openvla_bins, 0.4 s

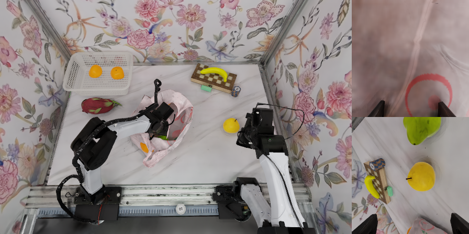R 289 46 819, 8 -14 99, -29 94 16, 84. L -80 60 999, 7 17 98, 98 16 -10, 59. Camera 931, -1 -46 -89

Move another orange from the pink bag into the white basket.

128 128 128 128 128 128 228 132 110 115 158 131 123 126
